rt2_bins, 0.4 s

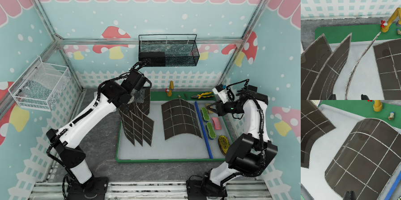R 340 -321 266, 44 63 -64, 58 -74 -34, 0. L 358 67 339, 70 -9 -71, -9 -100 4, 26. Camera -126 -7 878, 64 0 -77, 2 -100 2

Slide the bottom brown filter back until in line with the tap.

0 143 124 94 110 124 146 255 103 135 136 129 120 128 183
